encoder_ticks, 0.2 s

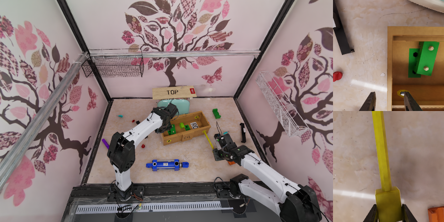R joints 22 54 30 -44 5 12, 194 -246 63, 38 5 -93, 15 -99 1, 30. L joints -38 106 93 -66 -16 -53, 335 99 148, 32 9 -94, 28 -96 0, 34. Camera -128 71 888, 64 -1 -77, -2 -100 -1
2293,2663,2388,1545,2107,2181,30,1618,3253,3109,1299,1871,1447,34

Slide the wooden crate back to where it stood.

2293,2663,2388,1546,2106,2181,26,1622,3258,3092,1322,1873,1455,34
